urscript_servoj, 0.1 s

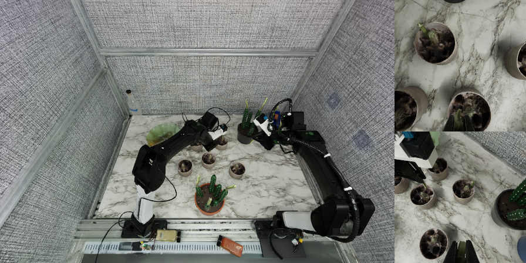R joints 1 77 74 -48 -33 -35, 341 -209 264, 52 55 -65, 73 -68 1, 9. L joints -38 114 100 -49 8 20, 372 -15 156, 27 -39 -88, -86 -51 -4, 10. Camera -134 70 876, 64 0 -77, 0 -100 1
servoj([0.0158, 1.3385, 1.2974, -0.8465, -0.5830, -0.6052]) # right
rq_move(230) # right
servoj([-0.6699, 1.9889, 1.7540, -0.8528, 0.1344, 0.3520]) # left
rq_move(227) # left

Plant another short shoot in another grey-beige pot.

servoj([0.1021, 1.3896, 1.1959, -0.8462, -0.7354, -0.8554]) # right
rq_move(238) # right
servoj([-0.6561, 1.9644, 1.6265, -0.6914, 0.1678, 0.3711]) # left
rq_move(237) # left
